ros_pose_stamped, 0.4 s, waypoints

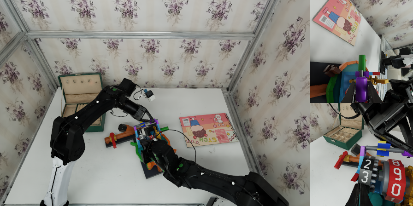R 267 -21 155, 72 57 -39, 57 -81 -14, 0. L 371 -58 176, -23 -82 -52, -67 -25 70, 17. Camera -113 -62 867, 65 -1 -76, 0 -100 2
right_pose: {position: {x: 0.2671, y: -0.0212, z: 0.1554}, orientation: {x: -0.806, y: -0.216, z: -0.506, w: 0.220}}
right_gripper: {position: 0.0000}
left_pose: {position: {x: 0.3713, y: -0.0583, z: 0.1757}, orientation: {x: 0.787, y: -0.373, z: 0.085, w: 0.484}}
left_gripper: {position: 0.0168}

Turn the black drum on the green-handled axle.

right_pose: {position: {x: 0.2549, y: -0.0338, z: 0.1409}, orientation: {x: -0.824, y: -0.215, z: -0.486, w: 0.196}}
left_pose: {position: {x: 0.3704, y: -0.0590, z: 0.1774}, orientation: {x: 0.785, y: -0.376, z: 0.084, w: 0.486}}
left_gripper: {position: 0.0000}
